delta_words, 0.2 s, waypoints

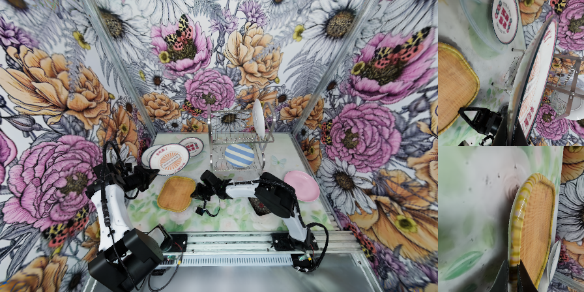R -143 759 277, -79 61 -3, -61 -79 12, 10. L -291 563 319, 50 51 70, 27 -86 43, 6. Camera 796, 0 76 65, 100 0 0

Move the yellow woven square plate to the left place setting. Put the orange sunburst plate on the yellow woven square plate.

R left 6 down 5 near 6 tipnear 1 ccw 3 tipleft 3 close 10 L right 1 tipaway 0 close 6
